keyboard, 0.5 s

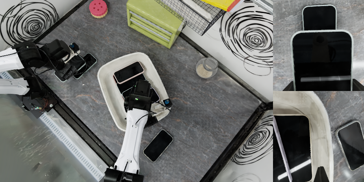R 60 800 75, 32 94 -11, 36 -23 -91, 0. L -325 811 320, 18 96 20, 73 0 -68, 74. Camera 902, 0 97 24, 100 0 0

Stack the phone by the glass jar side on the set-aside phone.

R> f1 s1 L> a2 f22 x12
